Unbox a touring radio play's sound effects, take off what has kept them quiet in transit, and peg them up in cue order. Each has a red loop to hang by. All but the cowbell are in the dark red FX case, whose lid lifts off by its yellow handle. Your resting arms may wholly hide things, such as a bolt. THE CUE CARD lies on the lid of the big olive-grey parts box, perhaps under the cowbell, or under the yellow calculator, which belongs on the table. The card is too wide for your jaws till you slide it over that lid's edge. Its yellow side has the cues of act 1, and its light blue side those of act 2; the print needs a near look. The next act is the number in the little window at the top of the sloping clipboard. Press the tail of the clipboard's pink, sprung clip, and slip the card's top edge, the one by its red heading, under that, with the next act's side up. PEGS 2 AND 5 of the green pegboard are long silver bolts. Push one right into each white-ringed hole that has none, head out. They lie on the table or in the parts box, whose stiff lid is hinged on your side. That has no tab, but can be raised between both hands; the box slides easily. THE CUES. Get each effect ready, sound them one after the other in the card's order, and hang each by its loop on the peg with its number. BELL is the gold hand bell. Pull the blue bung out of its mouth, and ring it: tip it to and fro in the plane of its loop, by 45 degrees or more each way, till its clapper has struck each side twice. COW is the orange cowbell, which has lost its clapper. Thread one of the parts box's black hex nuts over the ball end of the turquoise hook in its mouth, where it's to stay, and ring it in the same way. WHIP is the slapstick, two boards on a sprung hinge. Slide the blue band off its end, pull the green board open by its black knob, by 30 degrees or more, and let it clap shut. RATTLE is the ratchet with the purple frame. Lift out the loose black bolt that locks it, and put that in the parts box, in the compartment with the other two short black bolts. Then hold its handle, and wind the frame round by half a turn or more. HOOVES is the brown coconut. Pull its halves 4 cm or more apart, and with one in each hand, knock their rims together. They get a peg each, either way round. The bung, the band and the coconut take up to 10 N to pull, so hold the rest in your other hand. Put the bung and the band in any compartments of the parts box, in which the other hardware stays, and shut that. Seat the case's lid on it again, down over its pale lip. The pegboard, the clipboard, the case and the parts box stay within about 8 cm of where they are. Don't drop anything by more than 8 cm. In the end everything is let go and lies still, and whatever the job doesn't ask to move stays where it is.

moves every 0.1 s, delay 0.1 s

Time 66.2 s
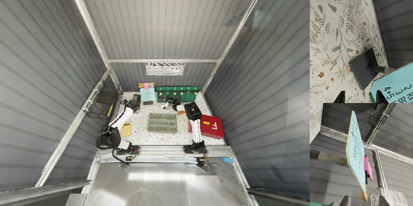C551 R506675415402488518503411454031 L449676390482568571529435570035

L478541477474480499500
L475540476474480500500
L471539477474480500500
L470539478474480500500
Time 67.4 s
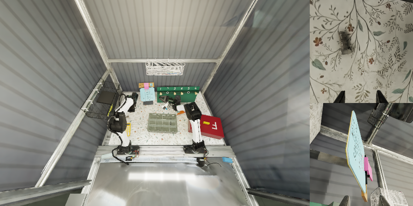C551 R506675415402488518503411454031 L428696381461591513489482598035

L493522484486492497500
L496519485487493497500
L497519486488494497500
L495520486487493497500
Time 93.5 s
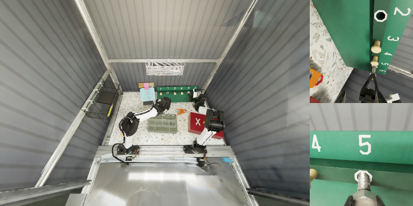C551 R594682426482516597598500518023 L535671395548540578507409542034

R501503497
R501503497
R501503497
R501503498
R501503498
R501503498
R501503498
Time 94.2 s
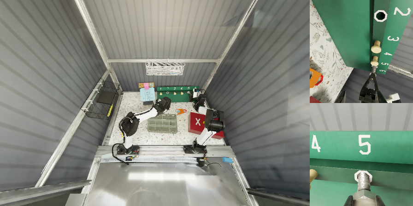C551 R594682426482516597598500518023 L535671395548540578507409542034

R501503498
R501503498
R499503499499504499490
R497503501499507498490
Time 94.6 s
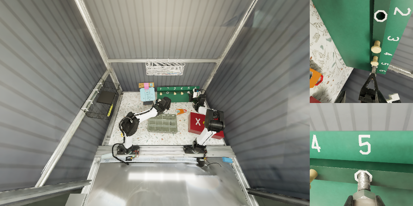C551 R593682426483516597598500517023 L535671395548540578507409542034

R497503503498509498490
R497503506498508498490
R498504507498507499490
R498504509498505499490
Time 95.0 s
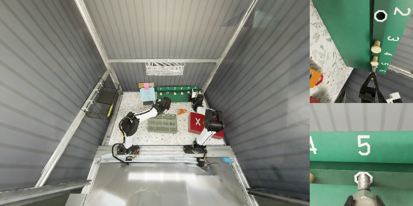C551 R593682427491516598600498509023 L535671395548540578507409542034

R499504508499503500490
R499504508
R499504507
R499503507
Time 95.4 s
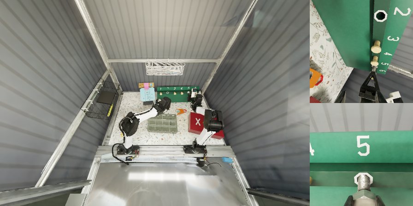C551 R593682427495516599600497506023 L535671395548540578507409542034

R499503507
R499503507
R500503506
R500503503
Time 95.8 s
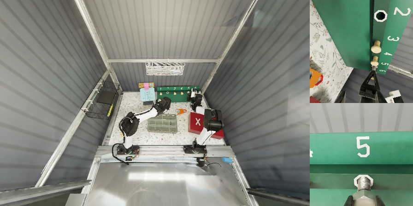C551 R593682428495516599600497506023 L535671395548540578507409542034

R499503502
R499503501
R499503501
R499502500
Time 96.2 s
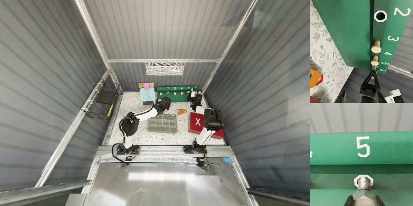C551 R593682429495516599600497506023 L535671395548540578507409542034

R499502500
R499502500
R499502500
R499502500
R499502499
R500502499
R500502499
R500502500499500500514 L489496490502505503500
R500502499499500500514 L478493481505510507500
R500502499499500500513 L468487473507515509500
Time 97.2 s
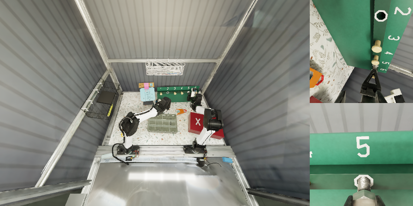C551 R593683429495517598600497506029 L534672394548541577510410542034

R500495500 L464474470510517509500
R500490500504500499500 L473469475511516506500
R501487488504500499500 L475473473510517508500
R502485476504500499500 L475483470509518510500
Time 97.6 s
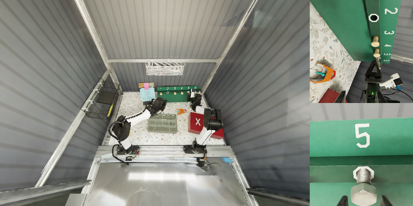C551 R593686429495521598600498506036 L523664386556538574522408531034

R502484472504500499500 L476491472506516511500
R504477466504503500500 L473489470507516511500
R506474463504506500500 L472486468507517512500
R508480463502508501500 L474490469506516511500
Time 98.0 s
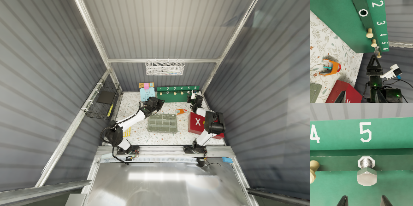C551 R592682420496519598600498505036 L515658379562539568534408521034

R511482461500513502500 L473489469506517511500
R515486460497517503500 L474492468506518512500
R514490460496518503500 L474496468505517512500
R515492458495520504500 L473495466505518513500
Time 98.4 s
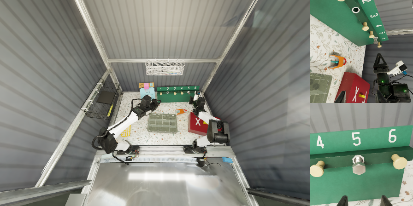C551 R595674410506517598600499494036 L507652374567539564542410510034

R517496457494522504500 L472494463506519513500
R517503461493520504500 L476496467505518512500
R518505461493522504509 L475493465506519511500
R520508461492523504509 L474490464507520511500
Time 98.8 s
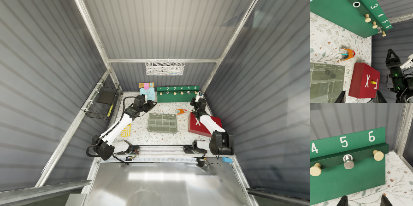C551 R598668399522519596597503477038 L498649366571543556553415499034

R517511465493521503505 L477490467507518510500
R519512465493522503500 L476491464508519510500
R520513464493524504500 L475495461508521511500
R518513469494521503500 L478500466506519509500
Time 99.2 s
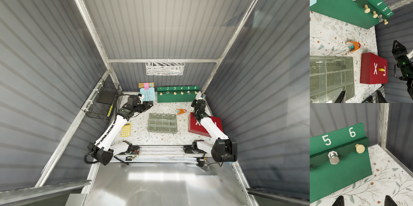C551 R601668390538524589591505459044 L489646359573547549560421486034

R519512469495522503500 L478504464507520509500
R520511469495524503500 L477508461507522510500
R517509473496521502500 L480508465506519508500
R517507473497522502500 L480511463506520508500
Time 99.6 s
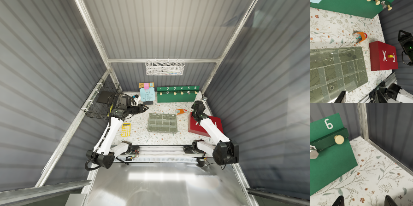C551 R605673382555532577581504441044 L478647352574552542565430472034

R519505473498524502500 L480515460507522508500
R517503476499522502500 L482514464506520507500
R518509475497524502500 L485515464506519506500
R519514473496526502500 L487516464505520505500
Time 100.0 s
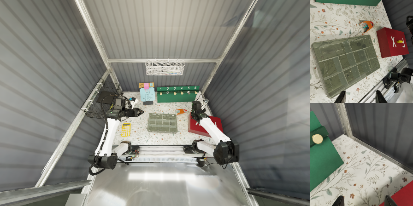C551 R608674376567535565568506427044 L470651345574557535567438459034

R520517470495529503500 L493512471504516502500
R521518468495531503500 L500508477501512500500
R521518465495531502500 L506504482499509498500
R521519463494531501500 L507503486498506497500
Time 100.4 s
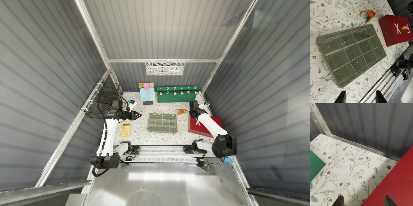C551 R612680371579542544546507412044 L467654341574559531566444449034

R522518460493532501500 L506502488498505496500
R523516459493532500500 L506501489497504496500
R523513457493532499500 L505502490497503496500
R523510456493530499500 L504502493497502497500
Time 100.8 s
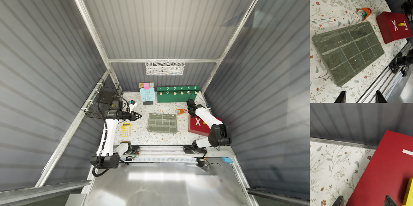C551 R616687365585549519519505402044 L468653339576558528563443448034

R518504463493522498500 L502502495
R515501465493519498500 L501501498
R512501468492517499500
R511503469491516500500
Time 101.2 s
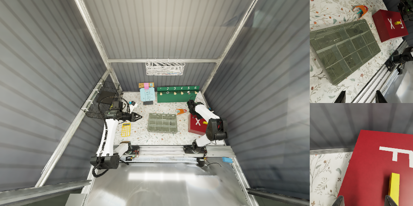C551 R620689358586550501498506400044 L468654338578557526561440448034

R511503471490514500500
R508501475490509499500
R507499476490508499500
R506498477490507500500
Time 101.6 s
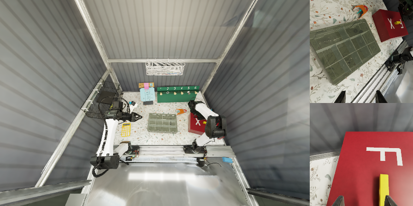C551 R622691355585552491487505401044 L468654338578557526561440448034

R507499476490508500500
R508499476489508500500
R507499476489508500500
R506498479489505499500
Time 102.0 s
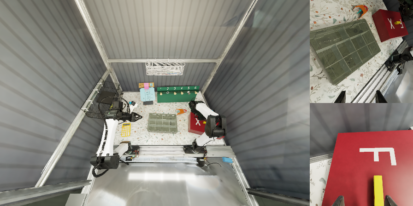C551 R623691352584553485480504402044 L468654338578557526561440448034

R504496481490503499500
R504496483490502499500
R504496484489501499500
R504496484489501499500
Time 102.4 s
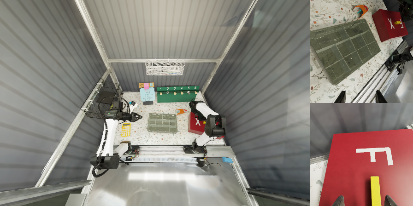C551 R623692351583553483478504403044 L468654338578557526561440448034

R504496484489501499500
R504496486490501499500
R502496489492500499500
R501497492494500499500
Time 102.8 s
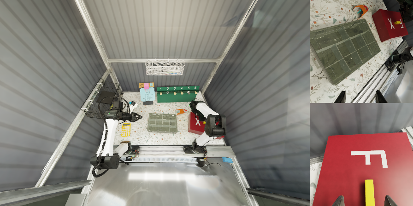C551 R624691349583552479476499403044 L468654338578557526561440448034

R501497495497500499500
R501498498
hold
hold
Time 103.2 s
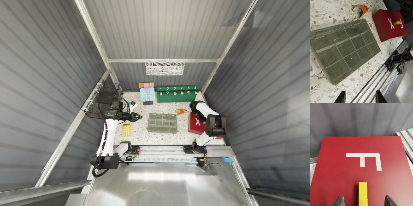C551 R624691347583551477476494403044 L468654338578557526561440448034

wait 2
R501509502
R501519502
R501527502
R501530501
R501523502
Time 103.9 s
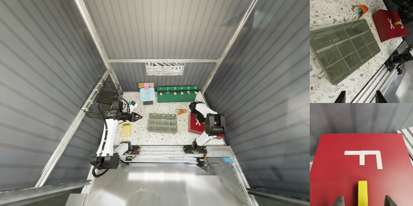C551 R624695347583551476476493403044 L468654338578557526561440448034

R501519503
R501517502
R501517501
R501514500
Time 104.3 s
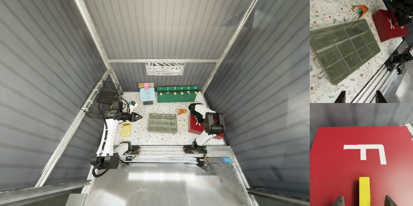C551 R624701347583551477476494403044 L468654338578557526561440448034

R501513500
R501513500
R501514499
R501515499
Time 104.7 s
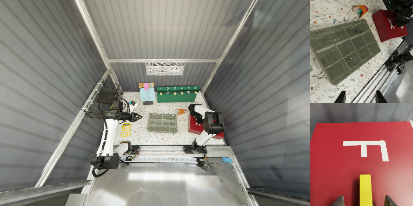C551 R624703347583551477476495403044 L468654338578557526561440448034

R501512499
R501509499
R501506499
R501505498
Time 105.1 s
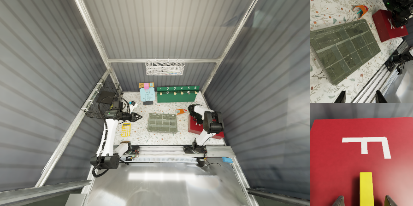C551 R624705348583551477476496403044 L468654338578557526561440448034

R501505498
R500504498
R500502500
R500501500499499500460
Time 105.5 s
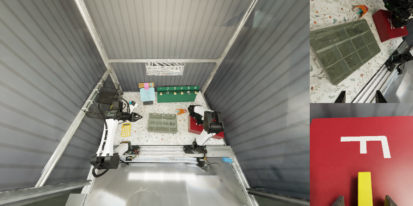C551 R624706347583551477476496403044 L468654338578557526561440448034

R500500500499499500460
R500500500499499500478
R500500500499499500487
R500500500499500500487
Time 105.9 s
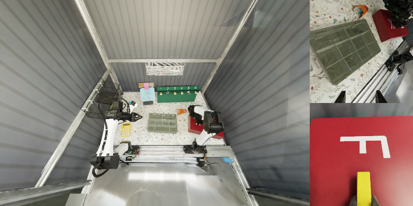C551 R624706347583551477476496403014 L468654338578557526561440448034

R500500500499500500487
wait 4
R500497500
R500493500
R500486500
R500478500
R500467500
R500458499
R498451498502499500490
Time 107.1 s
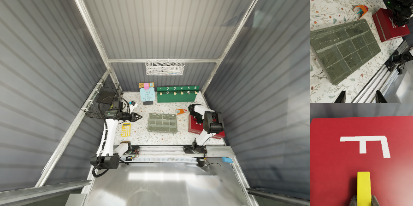C551 R624702348583550476477493403014 L468654338578557526561440448034

R496449497502497500490
R486461499501490500490
R477473502500483500490
R469484506500477499490
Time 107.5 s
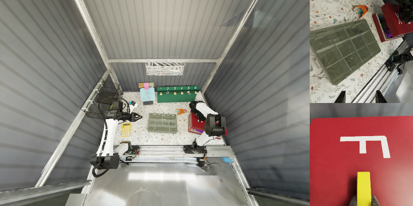C551 R621690350584551484484495401014 L468654338578557526561440448034

R469489507501475499490
R470492509502475499490
R469493513504474500490
R468493515505474500490
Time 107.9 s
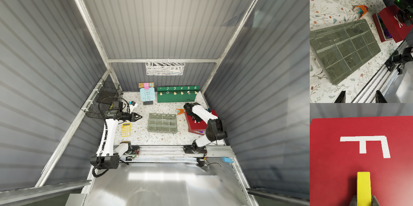C551 R612689351586551503509491401014 L468654338578557526561440448034

R468493516505474500490
R467493516506474500490
R466493516506474501490
R463493514506473501490
